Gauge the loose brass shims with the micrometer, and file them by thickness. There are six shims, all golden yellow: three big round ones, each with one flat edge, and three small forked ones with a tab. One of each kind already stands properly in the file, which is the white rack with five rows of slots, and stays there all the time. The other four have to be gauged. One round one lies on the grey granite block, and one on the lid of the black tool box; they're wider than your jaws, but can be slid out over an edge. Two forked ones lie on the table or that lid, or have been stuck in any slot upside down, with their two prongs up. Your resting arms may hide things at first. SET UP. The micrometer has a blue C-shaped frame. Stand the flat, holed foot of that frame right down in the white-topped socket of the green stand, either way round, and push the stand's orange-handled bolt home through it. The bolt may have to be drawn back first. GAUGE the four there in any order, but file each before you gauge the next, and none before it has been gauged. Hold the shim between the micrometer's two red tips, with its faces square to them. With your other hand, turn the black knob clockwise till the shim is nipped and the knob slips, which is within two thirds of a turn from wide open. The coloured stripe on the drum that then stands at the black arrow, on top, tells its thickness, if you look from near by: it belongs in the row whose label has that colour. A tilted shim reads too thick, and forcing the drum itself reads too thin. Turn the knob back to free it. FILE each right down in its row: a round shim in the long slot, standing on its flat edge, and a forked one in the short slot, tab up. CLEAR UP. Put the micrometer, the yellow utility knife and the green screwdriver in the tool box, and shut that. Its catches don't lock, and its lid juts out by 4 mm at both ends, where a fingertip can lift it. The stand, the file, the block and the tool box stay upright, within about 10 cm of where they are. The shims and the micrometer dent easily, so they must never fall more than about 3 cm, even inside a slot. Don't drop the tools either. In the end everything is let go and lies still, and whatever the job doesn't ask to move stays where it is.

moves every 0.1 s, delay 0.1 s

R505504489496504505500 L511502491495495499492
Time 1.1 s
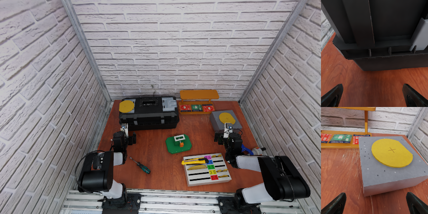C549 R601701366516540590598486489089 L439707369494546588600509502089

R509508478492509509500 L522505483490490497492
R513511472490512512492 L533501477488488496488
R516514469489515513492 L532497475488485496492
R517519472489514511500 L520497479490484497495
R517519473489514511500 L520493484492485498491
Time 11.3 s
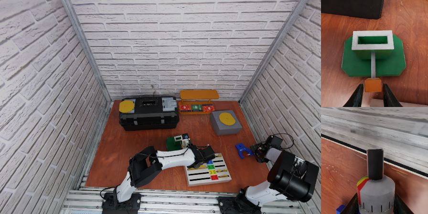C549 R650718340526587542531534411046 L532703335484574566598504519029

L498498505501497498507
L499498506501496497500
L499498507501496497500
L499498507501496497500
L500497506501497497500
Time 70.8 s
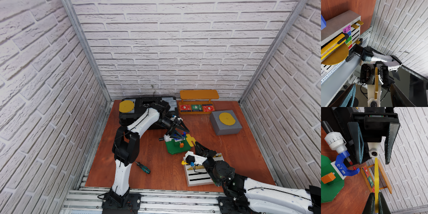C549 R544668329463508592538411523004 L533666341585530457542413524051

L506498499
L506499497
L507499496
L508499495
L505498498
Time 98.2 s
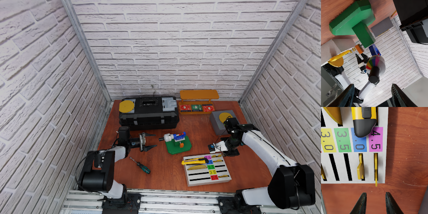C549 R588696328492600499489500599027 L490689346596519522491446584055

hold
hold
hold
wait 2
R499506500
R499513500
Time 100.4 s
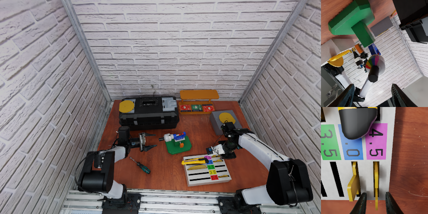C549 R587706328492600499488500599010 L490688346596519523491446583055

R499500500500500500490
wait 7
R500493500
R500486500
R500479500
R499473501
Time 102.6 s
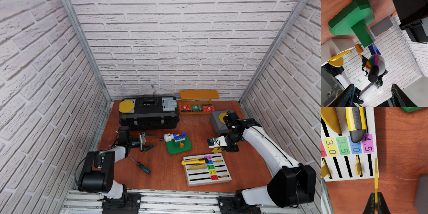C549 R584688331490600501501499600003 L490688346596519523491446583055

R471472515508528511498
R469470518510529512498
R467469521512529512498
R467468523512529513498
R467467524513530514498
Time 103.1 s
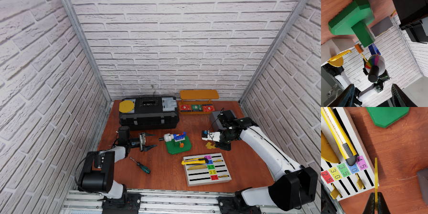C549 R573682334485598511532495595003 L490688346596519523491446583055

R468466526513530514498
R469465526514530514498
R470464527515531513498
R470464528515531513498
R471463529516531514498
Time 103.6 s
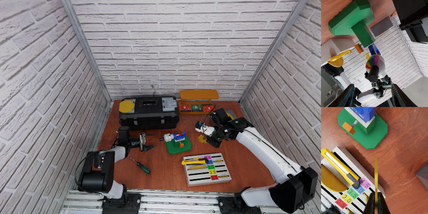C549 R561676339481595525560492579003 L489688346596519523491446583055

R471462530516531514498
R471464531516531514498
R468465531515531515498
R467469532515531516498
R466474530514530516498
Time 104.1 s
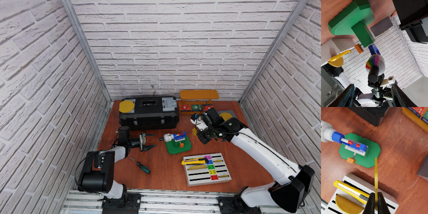C549 R550670343481590539581492558003 L489688346596519523491446583055

R464477529513529516498
R474478525512522514498
R476482524511519513498
R480485521510517511498
R477487519509515510498
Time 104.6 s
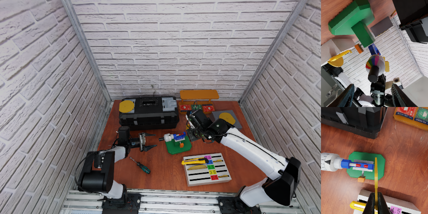C549 R539670347484586548594498534003 L489688346596519523491446583055

R481486518508511509498
R485484517508509508498
R488482516509507507498
R487484514508505506498
R486486514508504506498
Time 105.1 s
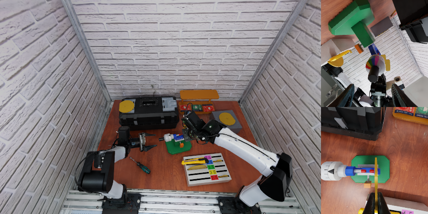C549 R534673347485586549596501527003 L489688346596519523491446583055

R487488514507504505498
R487489513507504505498
R487489512507504505498
R489485513508503505498
R492484513507503505498
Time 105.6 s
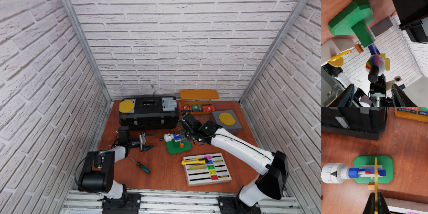C549 R532675347486586549597502525003 L489688346596519523491446583055

R493484513507503504498
R494484513507503504498
R494483513507502504498
R495483513507502504498
R495484512507502504498
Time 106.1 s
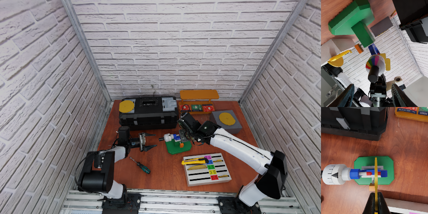C549 R531674348486585550597502525003 L489688346596519523491446583055

R496488510505501503498
R498493506503501502498
R499496503
hold
hold
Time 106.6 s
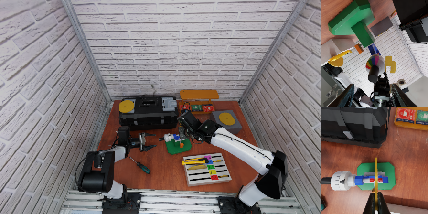C549 R530671351484582555597504524003 L489688346596519523491446583055

hold
R499505498499499499498 L505500501507501500500
R497509496 L510500502515502500500
R497514497497499497498 L515500503521502500500
R498519497496499496498 L518501505524503500500
R499522496495499495498 L518500507526502500500
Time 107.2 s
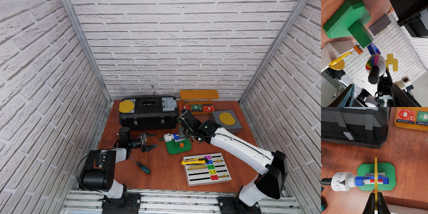C549 R529672351484583554597503524003 L492689345596516523493434575055

R500520496496499495498 L517497508529502499500
R501519495496499496498 L517495508530502499500
R501520495496499496498 L517495507529502499500
R501518495496499496498 L513494505524501499500
R501520495496499495498 L508494504517500499500
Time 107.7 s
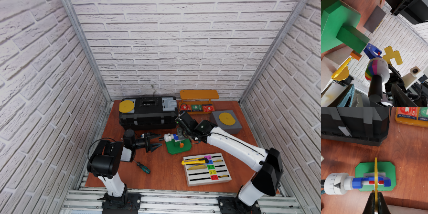C549 R529676352486584552597501523003 L498690347597508523494416554055

R502521494495499495498 L504495503512499500500
R502519494496499495498 L502498502507500500500
R503518494496499496498 L502501501504500500500
R503518494496499496498 L503502500503500500500
R505516494496499496498 L502503500
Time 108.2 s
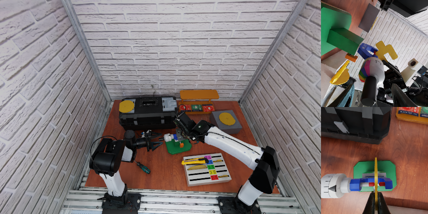C549 R528679352488585551597500523003 L499688347597505524493412547055

R507516495496499496498 L502503500
R507515495496499496498
R507514494497499497498
R505513494497499497498
R505512494497499497498
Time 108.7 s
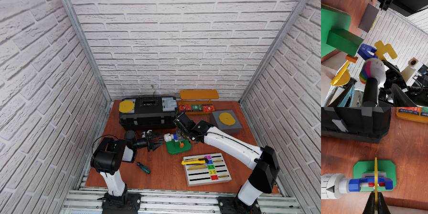C549 R529680352489586550597499523003 L499688347597505525493411545055

R504510494497499497498
R505510494497499497498
R504509495497499497498
R504507496498499498498
R502504497
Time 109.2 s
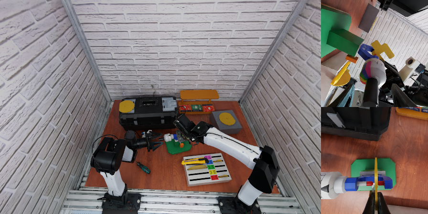C549 R529682351490587549597498524003 L499688347597505525493411545055

R502503497
hold
hold
hold
L500500500500500500460
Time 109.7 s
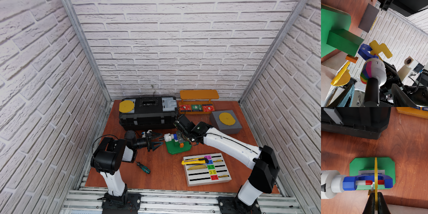C549 R530683350490587548597497524003 L499688347597505525493411545055

L500500500500500500460
L500500500500500500477
L500500500500500500495
L500500500500500500495
L500500500500500500495
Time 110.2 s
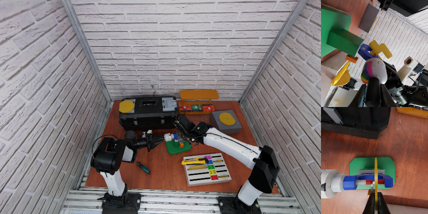C549 R530683350491587548597497524003 L499688347597505525493411545020

L500500500522501506505
L500500500544502511500
L500500500562502515500
L500500500571503517500
L500500499576504519500
L500500499579504520500
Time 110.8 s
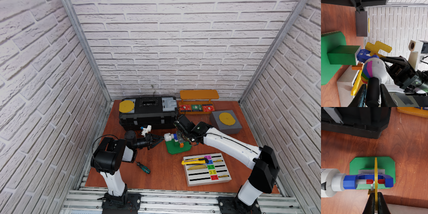C549 R530683350490587548597497525003 L500688347596504526507401492020

L500500498558503515523
L500501498536502509523
L500499499518502505514
L500498499510502502500
L500498499506501501500
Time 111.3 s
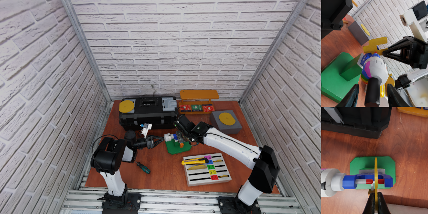C549 R530683350490587548597498525003 L500689347597504526519422440041

L500497499504501500500
L500497499481500495500
L500497499458499489500
L500497499438498485500
L500497499428498482500
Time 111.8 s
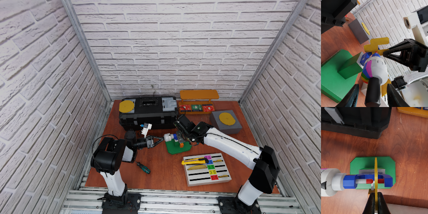C549 R530683350490587548597498525003 L500689347597505526515409461041

L500497499422498481500
L500497500420497480500
L500497500440498485488
L500497500462499490488
L500497500479499494494
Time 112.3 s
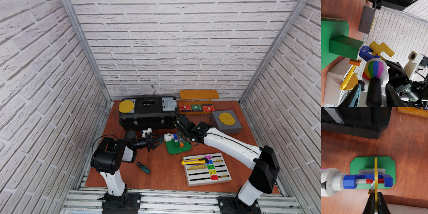C549 R530683350490587548597498525003 L500689347597506525496407537030

L500497500489500497500
L500497500493500498500
L500497500496500498500
L500497500497500499484
L500497500499500499484
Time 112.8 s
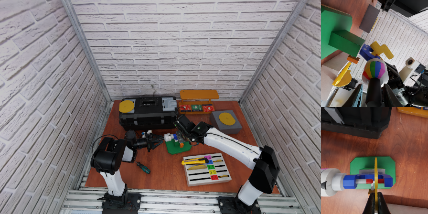C549 R530683350490587548597498525003 L499689347597506525494411546023

L500498500500500500491
L499499500500500500495
L499499500501500500495
L500499500501500500495
L500499500520501505505
L500499500539502509500
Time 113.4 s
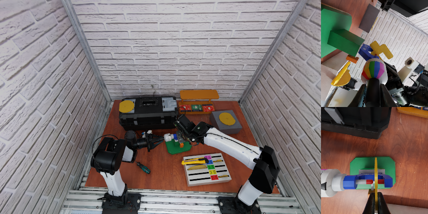C549 R530683350490587548597498525003 L500689347597506525494410544020

L499499500556502513500
L500499500565503516500
L500499499569504517500
L500500499571504517500
L500500499572504518500
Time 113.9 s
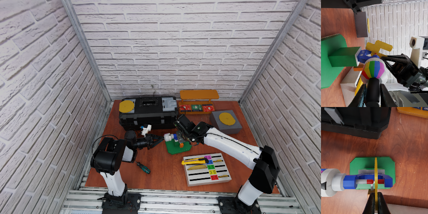C549 R530683350490587548597497525003 L500688347597504526511403477019

L501500498573504518500
L501500498573504518500
L500500499573504518500
L499500500573503518500
L500500500573503517500
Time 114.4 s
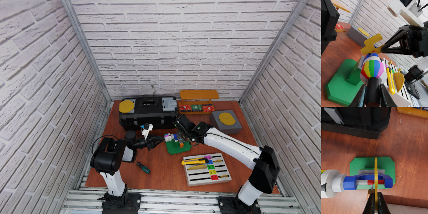C549 R530683350490587548597497525003 L500689346597503524523456413019

L500500501562502515500
L500500500551502512500
L500500500542502510500
L500500500536502509500
L500500499534502508500
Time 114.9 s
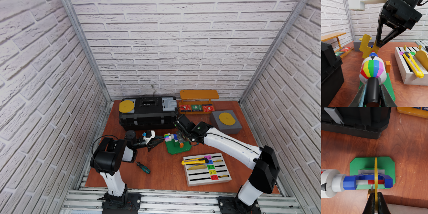C549 R530683350490587548597497525003 L500690347597503524523516404019

L500500499532502508500
L500500499532502507500
L500500498531503507500
L500500498531503507500
L500500498532503508500
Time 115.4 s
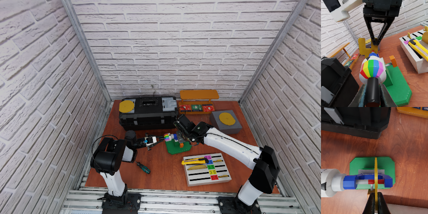C549 R530683350490587548597497524003 L500690347597503524520549415019

L501500497546504511500
L501500497561504515500
L501500497572505518500
L500500497578505519500
L500501497580505520500
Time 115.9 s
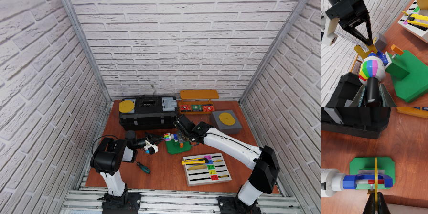C549 R530683350490587548597497524003 L499690348597503524506593464019

L501501496582506520500
L501502496560505515500
L501502496538504510500
L501502496519503505500
L501503496509503503500
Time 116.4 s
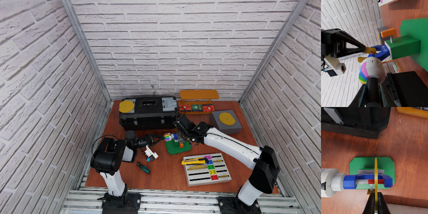C549 R530683350490587548597497524003 L499689349597504523489595530019

L500503496505503502500
L500503497502502501500
L501503496
L501503497
L500503498
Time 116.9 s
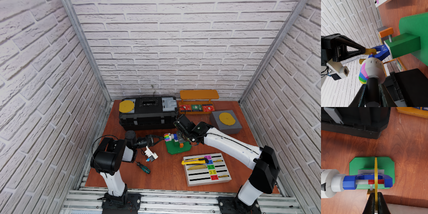C549 R530683350490587548597497524003 L500689348597504522488593536019

L500503499
L500503499
L500502499
L500502499
L500502499
L500502499
L500502499
L500502499
L500502499
L500502499
L500502499
L500502499
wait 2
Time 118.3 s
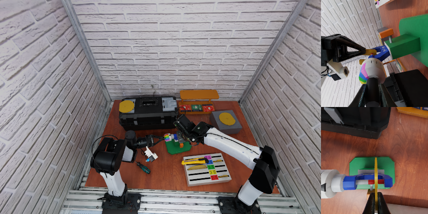C549 R530683350490587548597497525003 L500689348598504522488593535019

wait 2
L500501500479499495500
L500501500459499490500
L500501500442498486500
L500501500433498484500
L500501501429497483500
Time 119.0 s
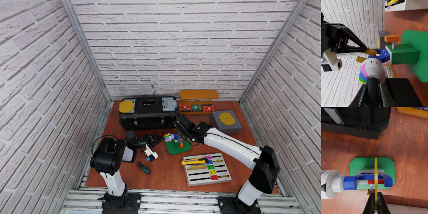C549 R530683350490587548597497525003 L500689347598503521497600499019

L499501501427497483500
L499501502426497483500
L500502502425496483500
L500501502424497483500
L500501502424496483500
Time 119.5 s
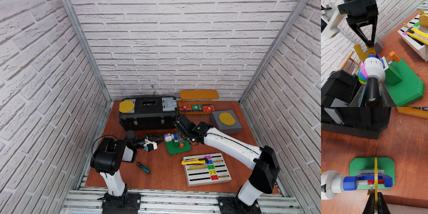C549 R530683350490587548597497525003 L500689346598502521515563424019

L500501502424496483500
L500499502425496482500
L500498502426496482500
L500498502426496482500
L500498503427496483500
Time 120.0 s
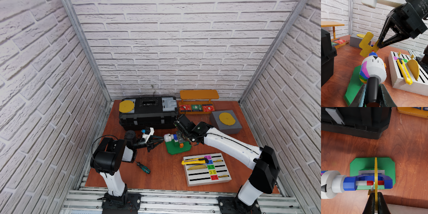C549 R529683350490587548597498525003 L500689346597503523523472407018

L500498504428496483500
L500498504428495483500
L500498505427495483500
L500498506427494483500
L500498507427494484500
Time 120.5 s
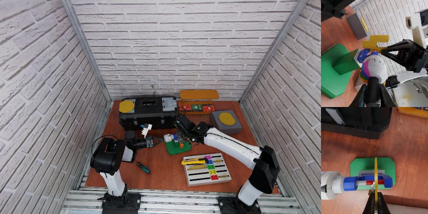C549 R529683350489587548597498525003 L500689345598504522512407466018

L499498507448494488500
L499499508468494493500
L499500508484495497522
L499500508493495499522
L499498509499495500513
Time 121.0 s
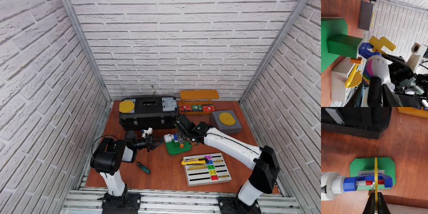C549 R529683350490587548597498525003 L500690345598507520501403525039

L499493511505495500500
L499492510508495500500
L499492509508496500500
L500492507508498500500
L500493505506499500500
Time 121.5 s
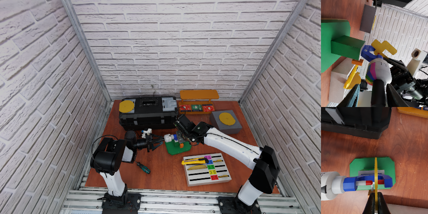C549 R530683350490587548597498525003 L499690346597507524501403525039

L500494503505500500500
L501495502504500500500
L501497501503500500500
L501498500
hold
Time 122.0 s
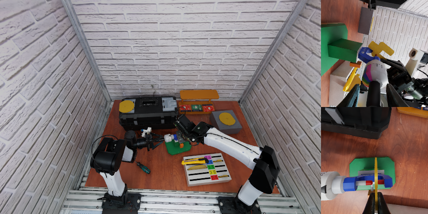C549 R530683350490587548597498525003 L499689347597506525500402521039

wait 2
R498500500
R496500499
R496487500
R497473500
R495466503501501503498
R494467504502501507498
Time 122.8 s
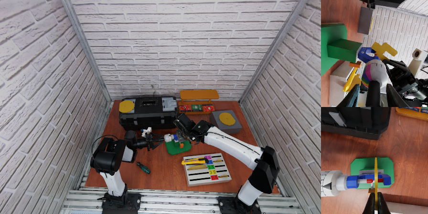C549 R529678350490587549597497525003 L500689347597506525500402521039

R493477503502501512498
R491481503503501517498
R489477503505500522498
R488475505506500525498
R485473506507500529498
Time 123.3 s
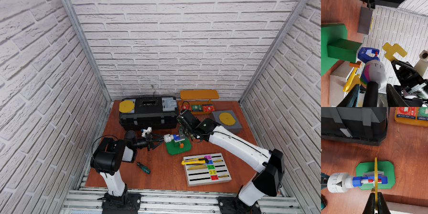C549 R530671351482583552597508522003 L500689347597506525500402521039

R483472506508500531498
R485472505508499533498
R485470504509499534498
R487469504510499536498
R487468503510499536498
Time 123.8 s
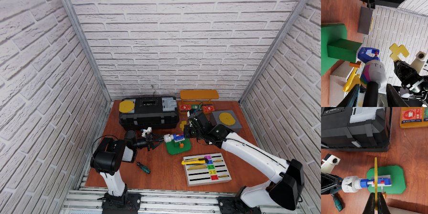C549 R532668351464573558593531519003 L500689347597506525500402521039

R488467503510498536498
R488464503511498537498
R489463502512498537498 L487498497
R490461500513497537498 L474496493
R491459500513497537498 L468490488500502499500
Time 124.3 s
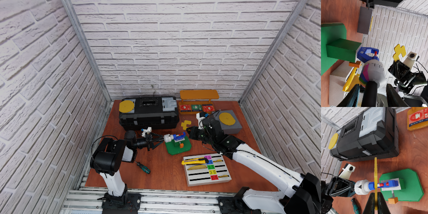C549 R536667350446552566578560516003 L498687347597505525500402519039

R492457500514496537498 L467488483500504499500
R494455499515496536498 L479479483502506499506
R496454497515496536498 L487471486505507499506
R497453495515496534498 L500468494507506499507
R497453494516495532498 L508467504509505499500
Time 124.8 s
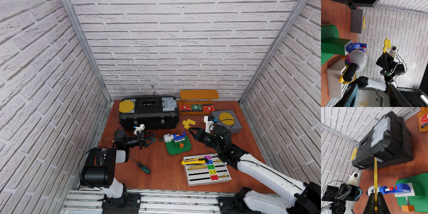C549 R539664350437530571558580518003 L489677345597501524499400510045

R497454494515495528498 L511471509508504498500
R498456493515495527498 L519474511509504498500
R500457492515495526498 L526475512509504497500
R502459490515495525498 L530477516510503497500
R501471491511495520498 L533482520509502496500
